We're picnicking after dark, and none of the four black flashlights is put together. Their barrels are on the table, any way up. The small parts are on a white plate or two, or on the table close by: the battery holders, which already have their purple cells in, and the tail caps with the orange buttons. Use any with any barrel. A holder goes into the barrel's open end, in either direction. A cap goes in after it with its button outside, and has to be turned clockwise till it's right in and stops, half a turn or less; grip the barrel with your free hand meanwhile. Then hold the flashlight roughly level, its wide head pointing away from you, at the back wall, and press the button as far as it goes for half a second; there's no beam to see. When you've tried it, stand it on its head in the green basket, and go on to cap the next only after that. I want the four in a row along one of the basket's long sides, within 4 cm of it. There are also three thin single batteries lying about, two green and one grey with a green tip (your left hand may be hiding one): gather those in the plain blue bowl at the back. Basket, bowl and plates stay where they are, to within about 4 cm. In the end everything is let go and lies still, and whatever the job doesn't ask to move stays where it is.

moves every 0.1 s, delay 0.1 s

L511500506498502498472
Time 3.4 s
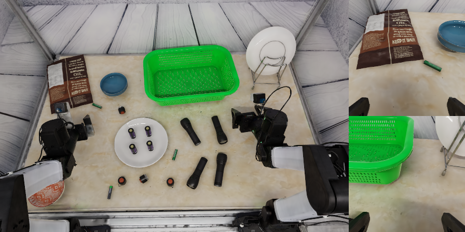C561 R565685364483540590598505517087 L406682353484545588599502517086

L523499512497505497472
L547497523494510494485
L565495531492513492500
L578497527488514491500
L582502519485513491500
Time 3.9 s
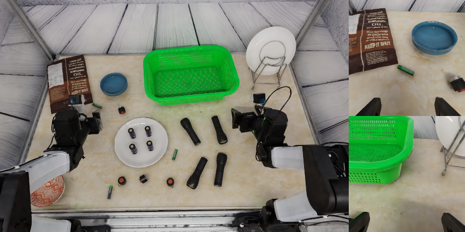C561 R565685364483540590598505517087 L426680362501550586600497501059

L583508506482512493500
L582510498480511494500
L581512487479510496500
L579511481479510498500
L577511471479509500500
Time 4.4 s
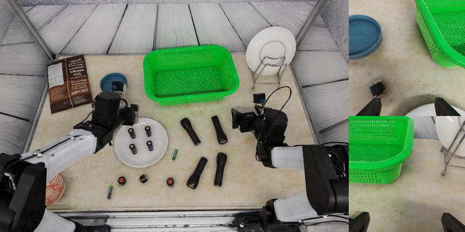C561 R565685364483540590598505517087 L463679362522565573597488481059

L574512464478509502500
L569513455478508505500
L565513450478508507500
L558514441478508509500
L553514436479508511500
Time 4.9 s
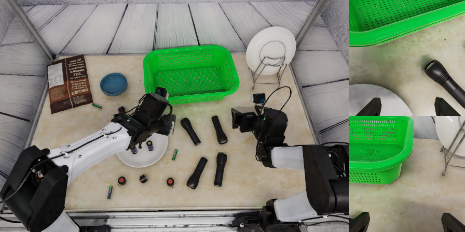C561 R565685364483540590598505517087 L497680345532580551593485466059

L544514429480507514500
L539514425480507517500
L530514421482506519500
L523513420483506521500
L511518434487504519500
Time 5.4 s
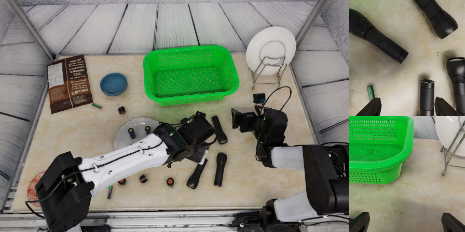C561 R565685364483540590598505517087 L519683315525593528588490453059

L503521450490502517500
L491521472494499514500
L486518488496497512500
L488510498498497508500
L491506500499497506500
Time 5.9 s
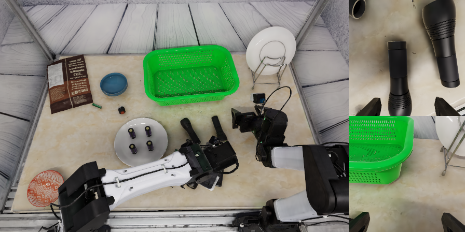C561 R565685364483540590598505517087 L520689302514597519587497450059

L494504501500498504500
L495503501500498504500
L495503501500499504500
L495503501500499504500
L496502501500499503500
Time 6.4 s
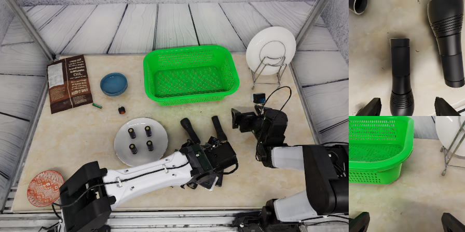C561 R565685364483540590598505517087 L519689302512598518587499451059

L497501501
hold
hold
hold
hold
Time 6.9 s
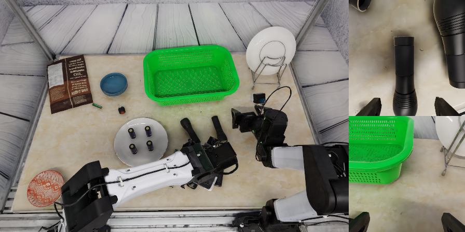C561 R565685364483540590598505517087 L518690302510598519588501452059

L504508506499500499500
L507517511498500499500
L506524512
L505526510498500499500
L503519504
L502515500498502499500
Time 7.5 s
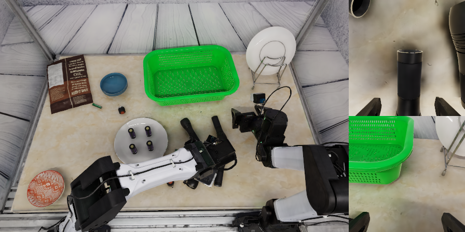C561 R565685364483540590598505517087 L519696306508598518589501454059

L499512497498502500491
L498511496498502500491
L498509496498502500487
L498507496498502500491
R488498501497499508500 L499506497498502500487
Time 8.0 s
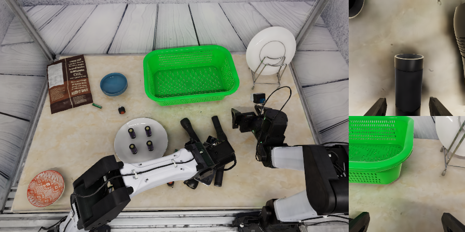C561 R565685364483540590598505517087 L519698306508598518589501454044

R477495501494497516500 L498506497498502500491
R455489501487495531500 L498506497498502500462
R438480501481494543500 L498505497498502500466
R429475499473497550500 L498504497499501500474
R428476494465499553500 L498504498499501500474
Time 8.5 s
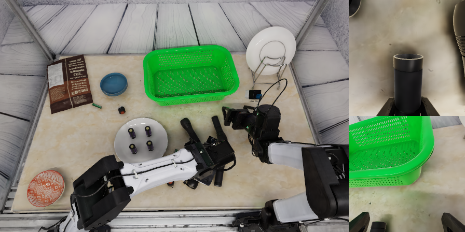C561 R553683364467544584592534518087 L520699306508598518588501453027

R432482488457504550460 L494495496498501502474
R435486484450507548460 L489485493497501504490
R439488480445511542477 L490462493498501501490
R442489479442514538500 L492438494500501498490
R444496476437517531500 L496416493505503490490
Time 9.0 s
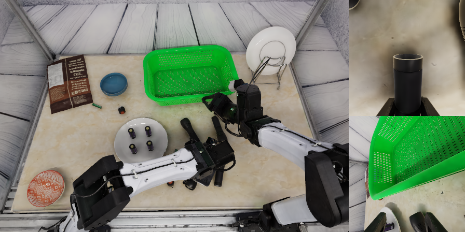C561 R523671363440552561552583480045 L517697304504599514588504452026

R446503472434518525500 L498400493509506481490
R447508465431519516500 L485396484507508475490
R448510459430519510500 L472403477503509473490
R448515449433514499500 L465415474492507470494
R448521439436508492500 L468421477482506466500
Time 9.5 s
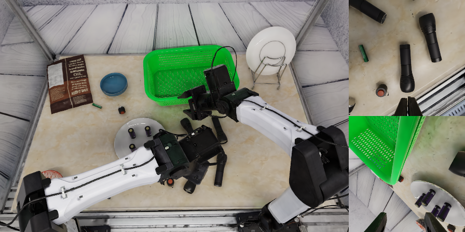C561 R499668356434570526524553419045 L510661300533593518582481447000

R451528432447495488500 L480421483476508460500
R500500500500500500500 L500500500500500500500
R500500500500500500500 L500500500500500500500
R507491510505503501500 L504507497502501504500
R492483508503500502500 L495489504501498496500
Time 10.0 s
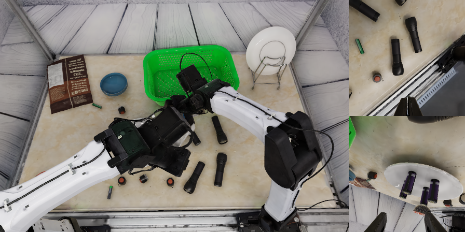C561 R490674348437577505527528408045 L505652299546588508578463450000

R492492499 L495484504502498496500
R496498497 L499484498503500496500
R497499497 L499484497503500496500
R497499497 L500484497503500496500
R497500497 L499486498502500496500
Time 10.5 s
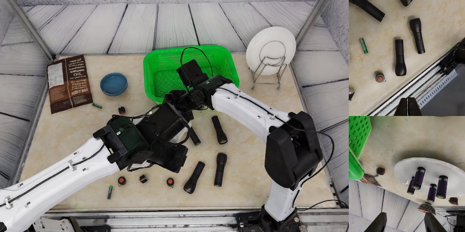C561 R489671349436576507526531409045 L504652301547588509580463452000

R498501498 L500490499502500497500
R500502499 L501495500
R500502499 L502498501
L502499501
L502499501
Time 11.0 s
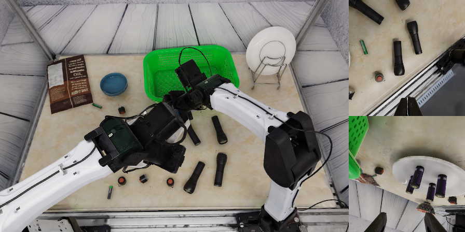C561 R488671349436577506527530408045 L503649301549587510579462452000

L502499501
R502490508505501501500 L511517502500499506540
R505481516509502502500 L519535504501498513540
R505479517510502502500 L529561504503497522540
R506478517510502502500 L531582504505495529519
R505482513509501502500 L527582506508495527511
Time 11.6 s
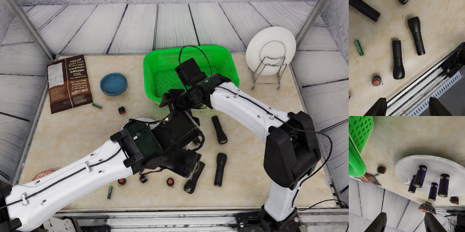C561 R488670350436576508526532409045 L510659299538592510582472450051

R505483511508501502500 L523572509511494522500
R505484510507501502500 L510547512509495514500
R505484510507501502500 L502529512507495509500
R505484510507501502500 L497514510505496505500
R505484509507501502500 L497510507503497504500
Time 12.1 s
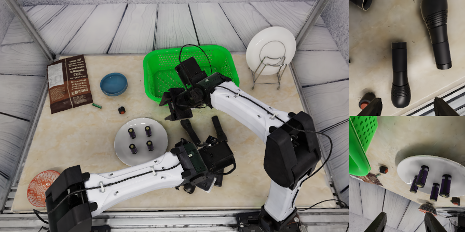C561 R488669351436576509526533409045 L518681299516597518587495451057

R504485508507501502500 L496510506502498504500
R502487506505500502500 L495510504501498504500
R500493502503500501500 L495510504501499504500
L495511503500499504500
R500503499 L495510502500499504500
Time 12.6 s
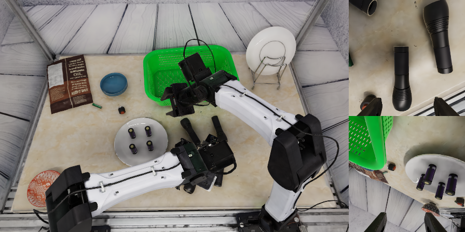C561 R489665353435574515525539411045 L518682300516597520587495452057

R500503499 L496509501500499503500
R500503499 L497505500
R500503499 L497502500
R500503499 L498502499
R500503499 L498502499
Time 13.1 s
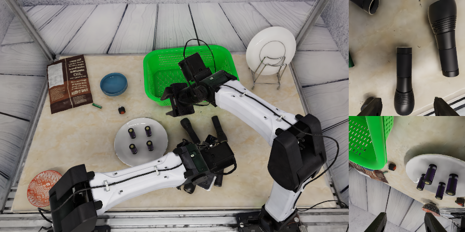C561 R489665353435574515525539411045 L518683301514597521588498452057

R500503499 L498502499
R500503499 L498502499
R500503499
R500503499
R500503499
R500503499
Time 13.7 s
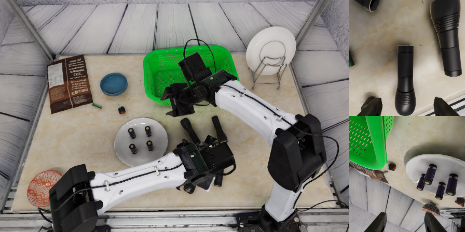C561 R489665353435574515525539411045 L517684301513597520588498452057

R500503499
R500502499
R500502500
R500502500
R500502500
R500502499
R500502500
R501502500 L503510501499501500500
R501502500 L505521502498501500500
R500502499 L504533503497501502500
R500502499 L502542503497502503500
R500502499 L500537502497501503500
R501502500 L498528502498501502500
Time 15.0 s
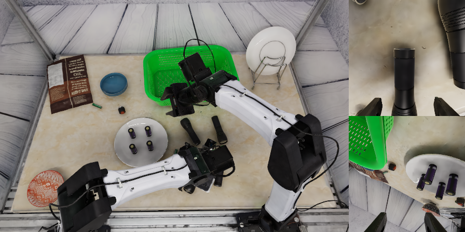C561 R489665353435574515525539411045 L517695301509598518588501453057

L500516501
L500510501499502500500
L500507501498502500493
L500505501498502501493
L500505500498501501487
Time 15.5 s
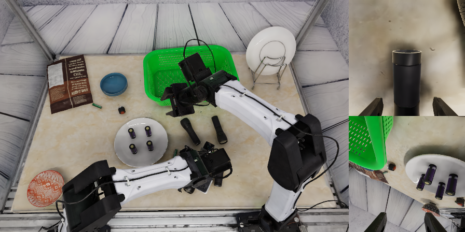C561 R489665353435574515525539411045 L516699301509598518588500452051

L500505500498501501491
R500488503502500502500 L500504499498501501487
R500476507504501504500 L500504499499501501491
R502449513508502508500 L500503500499501500462
R504422518513504511500 L501501500499501500466
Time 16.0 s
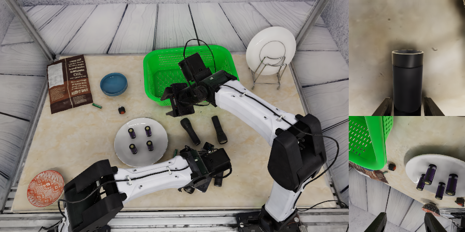C561 R489663354434574515524540411045 L516700301508598517588501452028

R507403517514504514500 L501500500500501500473
R510395509513504514500 L501500500500501500473
R506428497501501509500 L496491498499500502473
R501466487489498503500 L491481496498500503490
R494522478476495495500 L491460497498500501490
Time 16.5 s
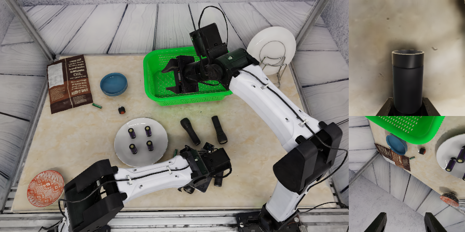C561 R491634360427562527514553416045 L515699300507599516587502451028

R489565475467494488500 L493440499500499498490
R488589470463493484500 L481439501495496493490
R487589464465492483500 L467444501490493489490
R484574459470489484500 L451449497482492482490
R483564459474488484500 L443455491476493477490
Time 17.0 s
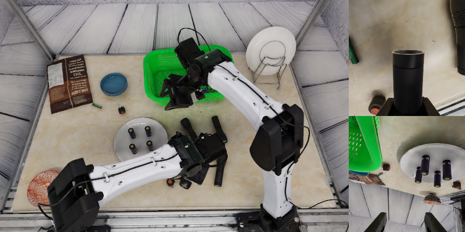C561 R488664354440580495524513404045 L510685303513599509590493456028

R478543470485485487500 L465440490484500466490
R476528478494483490500 L491421492494507456490
R476507490504484496500 L516404495509514452490
R479493499510487500500 L528397497518519452490
R489493498507492500500 L528397496525520456490
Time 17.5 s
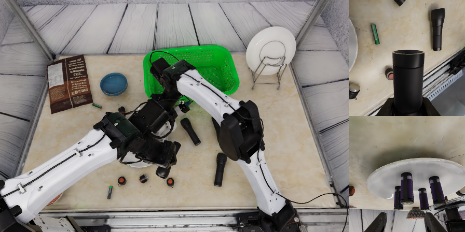C561 R476681347453585477542499409045 L497658305555584499576450459028

R497499495502495498500 L527395496529521458490
R501504492499497497500 L523389494534521459490
R501504493499497497500 L520382491538521459490
R500501493499497498500 L516378483542522460490
R500501493499497499500 L512376476544523461490
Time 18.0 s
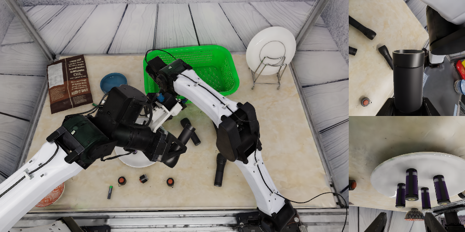C561 R476681348454586479544501410045 L504627304585553505540443428028

R500500493499497499500 L510380468547526462490
R499500494 L508384461549528462490
R499500494 L513411460547532466490
R499500496 L517436461545535470490
L524481470533535479490
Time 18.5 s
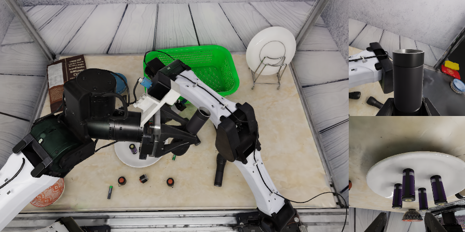C561 R475681346455586477546500411045 L508599297598520495502471404028

L529517482521534487490
R500498501 L525542491509528494490
L519553493501523499490
L509534489501517497490
L503511487503513494490
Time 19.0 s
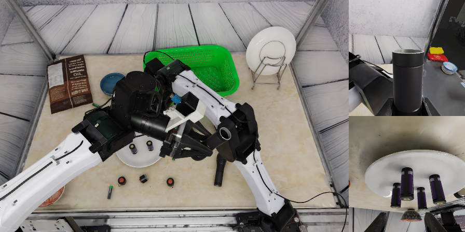C561 R475681346456586476546500411045 L519618296592518465469477408028

L499491486506510492490
L498484487507508492490
L498485489506506493490
L499486490505505494490
L499486491504504494490
